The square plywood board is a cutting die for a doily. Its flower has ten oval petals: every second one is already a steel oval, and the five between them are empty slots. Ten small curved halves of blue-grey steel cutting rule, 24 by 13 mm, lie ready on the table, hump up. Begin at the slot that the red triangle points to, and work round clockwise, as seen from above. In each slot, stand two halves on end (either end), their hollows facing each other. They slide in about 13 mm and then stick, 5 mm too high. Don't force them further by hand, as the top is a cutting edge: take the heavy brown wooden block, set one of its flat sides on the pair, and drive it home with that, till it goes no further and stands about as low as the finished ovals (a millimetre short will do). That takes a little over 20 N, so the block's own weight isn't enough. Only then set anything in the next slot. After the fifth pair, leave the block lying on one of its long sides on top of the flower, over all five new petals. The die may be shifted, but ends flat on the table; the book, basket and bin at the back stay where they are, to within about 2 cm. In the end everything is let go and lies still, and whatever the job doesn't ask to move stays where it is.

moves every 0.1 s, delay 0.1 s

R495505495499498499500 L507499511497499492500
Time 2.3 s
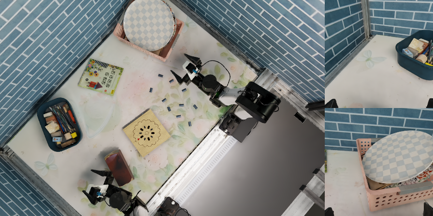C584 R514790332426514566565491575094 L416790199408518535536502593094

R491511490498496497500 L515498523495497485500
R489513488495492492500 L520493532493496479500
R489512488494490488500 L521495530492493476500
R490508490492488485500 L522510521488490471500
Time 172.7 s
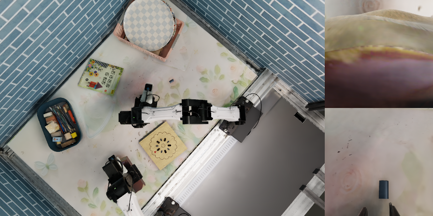C584 R480817301510571569598504482024 L460800202499600501582500557074

L499507484497503498490
L499507484497502498490
L499507484497501498490
L501507485497501498490
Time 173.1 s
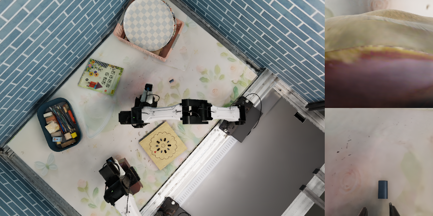C584 R480817301510571569598504482024 L458800200499600502583500556074

L503507487497502498490
L505507488497502498490
L506507490497501498490
L506506490497501498490
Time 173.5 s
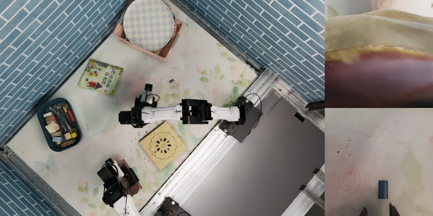C584 R480817301510571569598504482024 L457800199499600501583500555074

L506506490497501498490
L506506490497501498490
L505506492
L503504494
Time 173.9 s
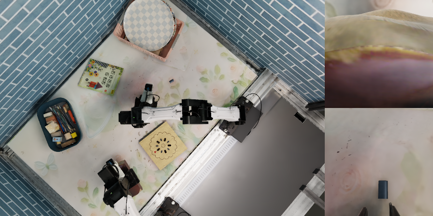C584 R480817301510571569598504482024 L458801198500600500584500554074

L501502497
hold
hold
hold
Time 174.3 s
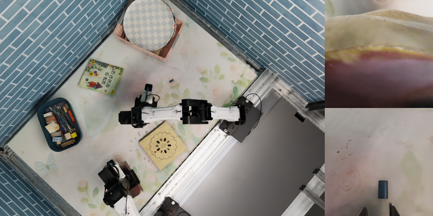C584 R480817301510571569598504482024 L458802197501600499584500554074

hold
R504505511500502499500
R508509520500504498500
R509510521500504497500
R508513516500503496500
R507516507500501495500
R505518501500499494500
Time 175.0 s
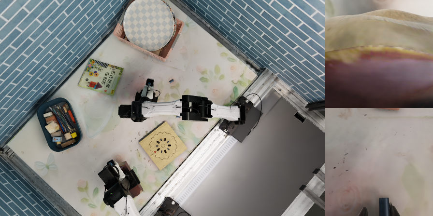C584 R481817307513571569597504476024 L458802197501600499584500554074

R504518500500499495500
R503514499500499496500
R502511500500499497500
R502509500
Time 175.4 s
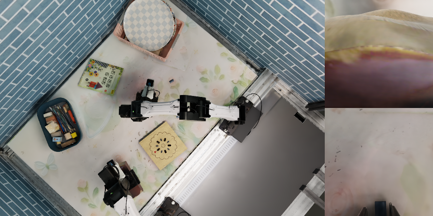C584 R482821307516571569597501476024 L458802197501600499584500554074

R502508500
R502507500500499497495
R502507500500499497495
R502507500500499497495
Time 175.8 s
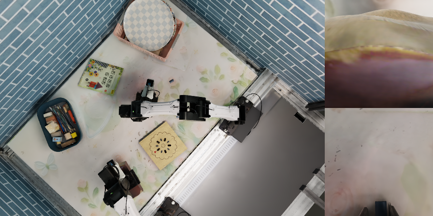C584 R482821307516571569597501476021 L458802197501600499584500554074

R502506500500499498495
R501502500500499499495
R501501500500500499495
R501501500500500499495
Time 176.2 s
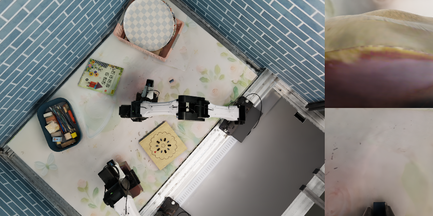C584 R482823307517571569597500477014 L458802197501600499584500554074

R502500500500500499495
R501500500500500499495
R501500499500500499495
R501500500500500499495
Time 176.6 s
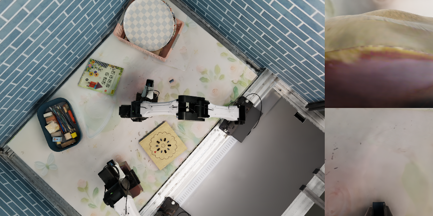C584 R482823307516571569597500477012 L458802197501600499584500554074

R501488500500500502508
R501477500500500505500
R501477500500500505500
R500478500500500505500
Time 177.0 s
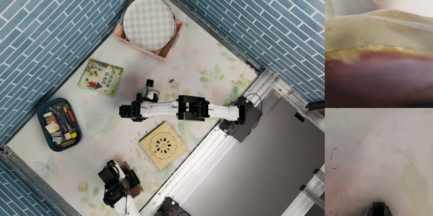C584 R483822307517571569597499477012 L458802197501600499584500554074

R497479500500500505500
R497482500500500505500
R498483500500500505500
R498483500500500504500
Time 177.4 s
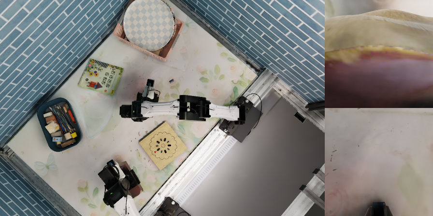C584 R483821307517571569597500477012 L458802197501600499584500554074

R497484500500500504500
R497489500500500503500
R499496500
hold
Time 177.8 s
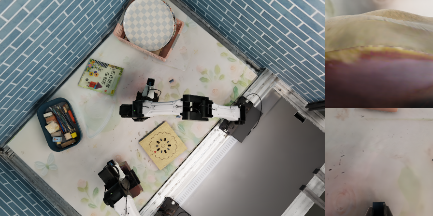C584 R482817307514571569597503477012 L458802197501600499584500554074

hold
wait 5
R500493499498495497500
R500485498497490494500
R502481493495484490500
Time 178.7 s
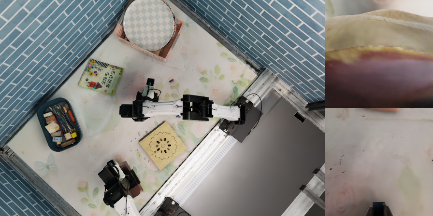C584 R482816307513572568598502479012 L458802197501600499584500554074

R503479489494481488500
R504484484494478485500
R505490481494477483500
R507496479494477482500
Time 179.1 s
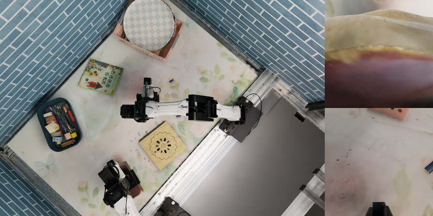C584 R483811304509574567599491496012 L458802197501600499584500554074

R507498479494477482500
R507498480494477482500
R506497481494477483500
R506498481495477483500
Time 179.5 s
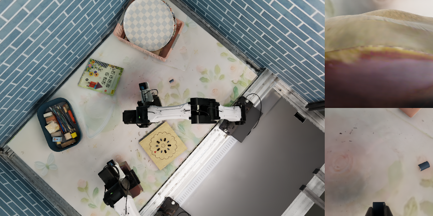C584 R485811298508576564594473520012 L458802196501600499584500554074

R506498481495477483500
R506499480495477483500
R506499480495477484500
R506498480495477484500
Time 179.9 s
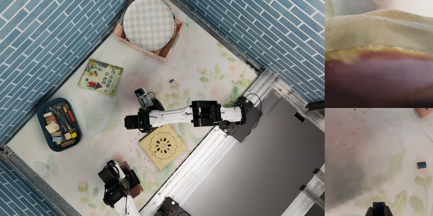C584 R487811292507578562582459541012 L458802196501600499584500554074

R506498481495476484500
R505498481495476484500
R506498481495476484500
R505499480495476485500
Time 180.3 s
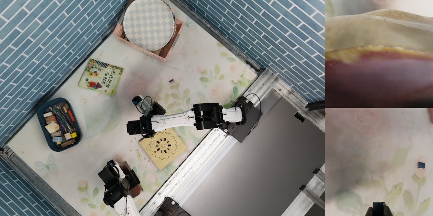C584 R488811286506580560562450560012 L458802196501600499584500554074

R506499480495476485500
R506499480495476485500
R506499480495476485500
R506499480495476485500
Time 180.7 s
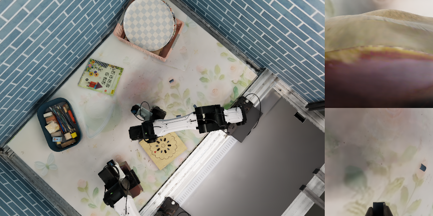C584 R490811280505582558538445575012 L458802196501600499584500554074

R506499480495476485500
R506499480495476485500
R506499480495476486500
R507499480495476486500
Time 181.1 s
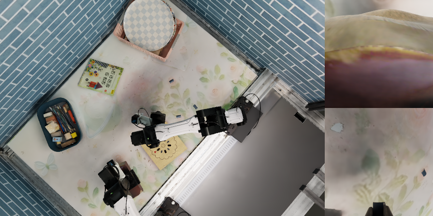C584 R492811274504583555511445583012 L458802196501600499584500554074

R507499480495475486500
R507499480495475486500
R507500480496475486500
R506500480496475486500
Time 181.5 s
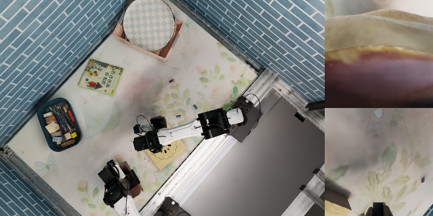C584 R494811269503585553483448584012 L458802196501600499584500554074

R507500480496475486500
R507500480495475486500
R507500480495475486500
R507500479495475486500
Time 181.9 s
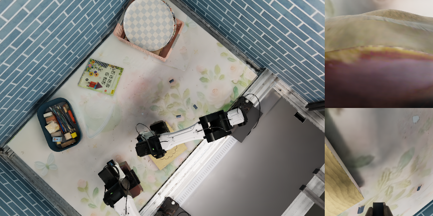C584 R496811263502586551456455578012 L458802196501600499584500554074

R508500479496475486500
R508500479496474486500
R508499479496474486500
R508499480496474487500
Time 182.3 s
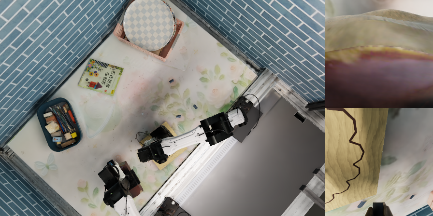C584 R498811257501587549433465565012 L458802196501600499584500554074

R508499480496474487500
R508499480495474487500
R508500479495474487500
R508500479496474487500
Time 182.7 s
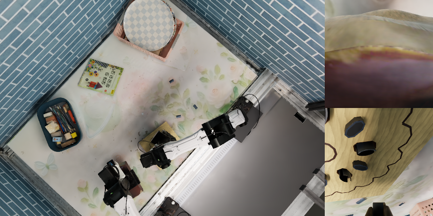C584 R500811252500589546415476546012 L458802196501600499584500554074

R508500479496474487500
R509500479496474487500
R508500479496474487500
R507499479496478490500
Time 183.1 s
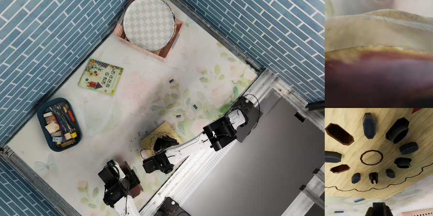C584 R502811246499590544403488523012 L458802196501600499584500554074

R507499480497483492500
R505499481497488495500
R504498484497491497500
R503498485497493498500
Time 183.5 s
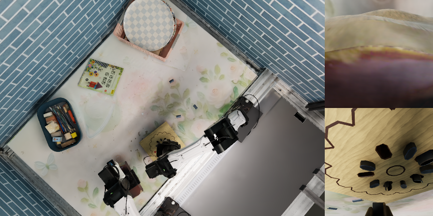C584 R504812241499590543400496506012 L458802196501600499584500554074

R502498486497494498500
R502498486497494498500
R502498486497494499500
R501498489498496499500
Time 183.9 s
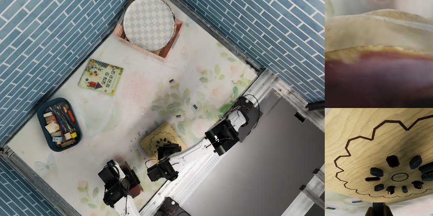C584 R505812239498591542400497500012 L458802196501600499584500554074

R501499491498498499500
R500499494
R499499495
R500499495
R500499495
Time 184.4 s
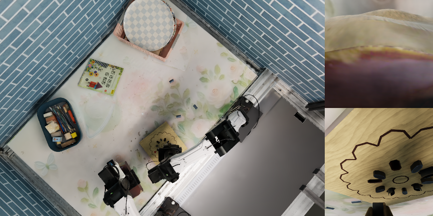C584 R505811237497591542400498498012 L458802196501600499584500554074

R500500495
R501501497
R501501498
hold
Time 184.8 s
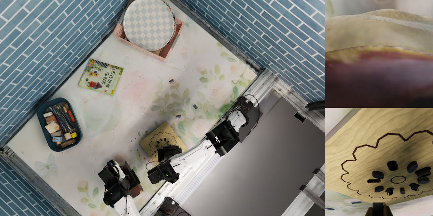C584 R505811236497592540400498498012 L458802196501600499584500554074

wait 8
R500506500501500499500
R500509499502499498500
R501511499502499497500
R501512499502499497500
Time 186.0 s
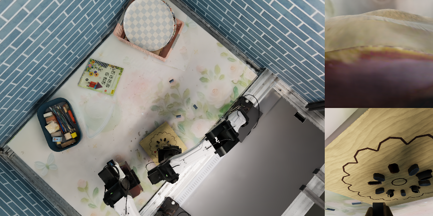C584 R505812236498591540400499497012 L458802196501600499584500554074

R501511500502500497500
R501511500502500497500
R501509500502500498500
R502507501
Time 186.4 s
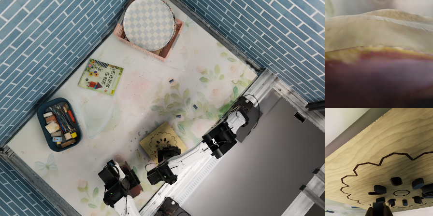C584 R505815235500591542400501497012 L458802196501600499584500554074

R502504501
R501503501
R501503501
R501503501
R501503501
R501502501
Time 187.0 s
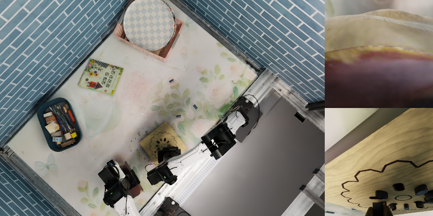C584 R506816235501591543400502497012 L458802196501600499584500554074

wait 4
R500500501
R500501502501500499500
R501503502
R501503502
R501503502501500499500
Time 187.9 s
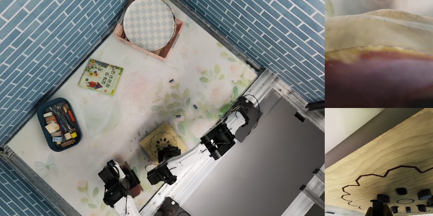C584 R506817235502590543400504497012 L458802196501600499584500554074

R500503502
R501504502501500498500
R501503502
R500502501
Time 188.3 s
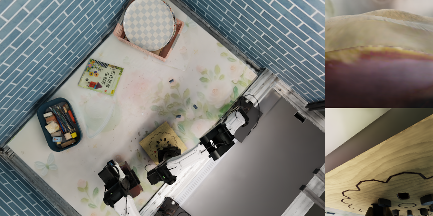C584 R506818235503590544400505497012 L458802196501600499584500554074

hold
hold
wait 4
R499499500500500500514
R499499500500500500512
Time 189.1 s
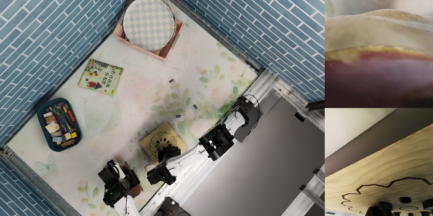C584 R506818236503590544400505497014 L458802196501600499584500554074

R500499500500500500507
hold
hold
hold
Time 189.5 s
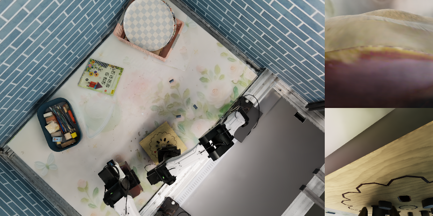C584 R506818236503590544400505497024 L458802196501600499584500554074

R500497500499500501500
R500493500499500502500
R500488500498500503500
R500483500497500505500
R499476500496500506500
R499470500495500508500
R500474507494508508500
R503482515494516507500
R505490520494523505500
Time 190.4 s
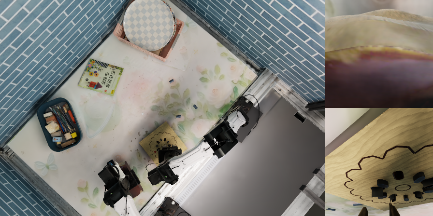C584 R506812236499591541400500498024 L458802196501600499584500554074

R505494523494528504500
R506494522494529505500
R507493520493529505500
R507492518493529505500
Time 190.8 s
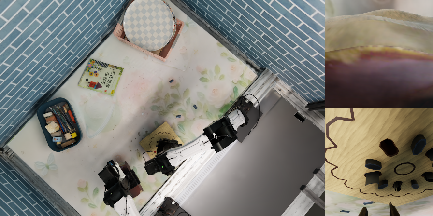C584 R507813244507592539403498523024 L458802196501600499584500554074

R506491517493530506500
R506492517494530505500
R507493517495530505500
R507493517495530505500
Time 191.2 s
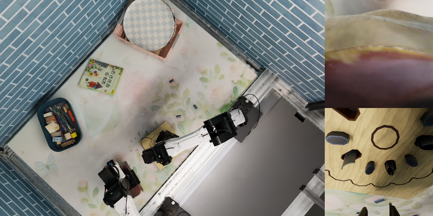C584 R508812250515593532413497549024 L458802196501600499584500554074

R507493517495530505500
R506492516495531505500
R505492516495531505500
R506493515496531504500
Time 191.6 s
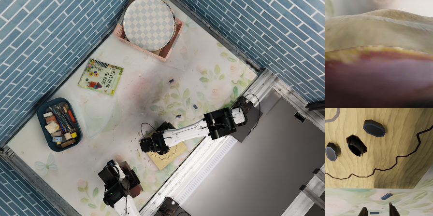C584 R509813257521594525431496572024 L458802196501600499584500554074

R507493515496530503500
R506493515496530503500
R506493515497530503500
R506494514497525503500
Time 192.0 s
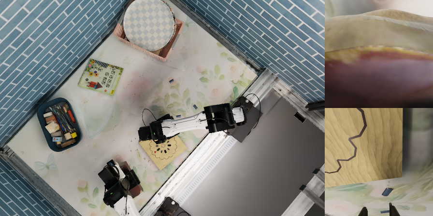C584 R510813263527595517454497589024 L458802196501600499584500554074

R505494512498519503500
R505495509498514502500
R503495507498511503500
R503495506498509502500
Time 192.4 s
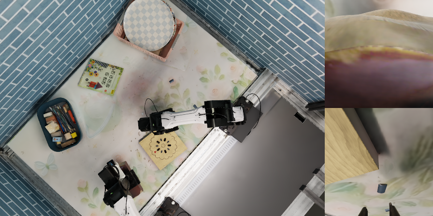C584 R511814268530595512471497596024 L458802196501600499584500554074

R503495506498509502500
R502495507499508502500
R502496506499507502500
R502496503499506502500
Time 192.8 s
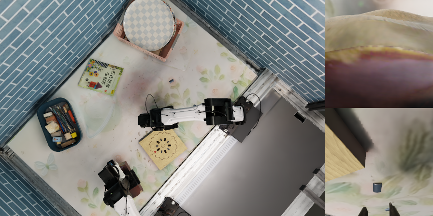C584 R511814270531595510477498597024 L458802196501600499584500554074

R502496501498504502500
R502495499498503502500
R502495499498503502500
R502495499499503502500
